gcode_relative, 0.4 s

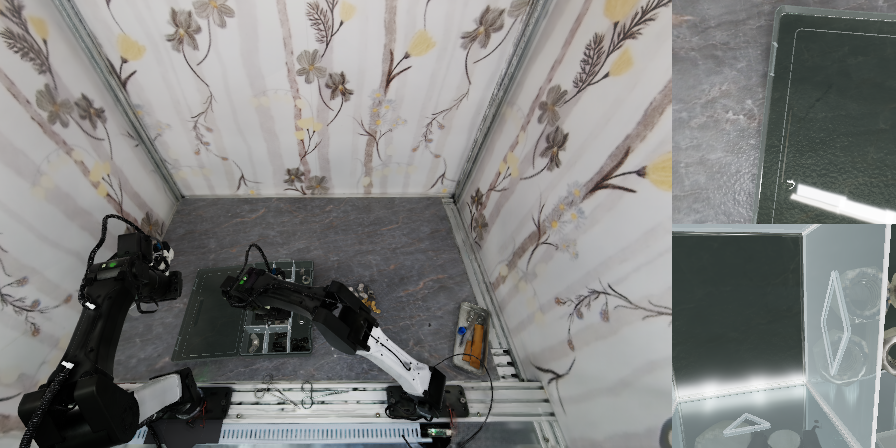R 232 83 33, 22 -23 -95, 0 -97 23, 15. L 238 365 162, 32 5 -95, 16 -99 0, 20. Camera -130 -74 887, 64 0 -77, -1 -100 0

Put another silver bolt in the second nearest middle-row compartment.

T1 G91 G1 X-0.4 Y0.0 Z0.3 A0.0 B-0.2 C0.0 S0.0
T2 G91 G1 X0.0 Y0.0 Z0.0 A0.0 B0.0 C0.0 S19.9
